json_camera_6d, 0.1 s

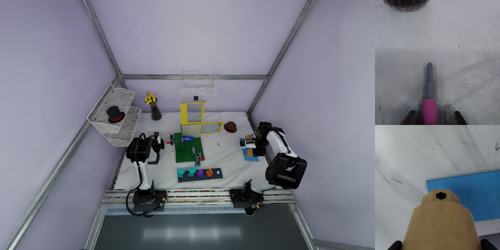R 460 182 842, 2 61 79, 19 -78 60, 65. L -236 121 1024, -1 -45 89, 100 0 2, 33. Camera 892, 1 -62 -78
{"right": {"position": [0.460, 0.182, 0.842], "rotation": [-0.981, -0.139, 0.137, 0.194, -0.780, 0.595], "gripper": 0.065}, "left": {"position": [-0.236, 0.121, 1.024], "rotation": [0.008, -0.892, -0.452, 1.000, 0.001, 0.017], "gripper": 0.033}}

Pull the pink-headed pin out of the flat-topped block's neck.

{"right": {"position": [0.478, 0.167, 0.852], "rotation": [-0.965, -0.158, 0.210, 0.252, -0.788, 0.561], "gripper": 0.052}, "left": {"position": [-0.233, 0.124, 1.024], "rotation": [0.010, -0.892, -0.452, 1.000, 0.008, 0.008], "gripper": 0.034}}
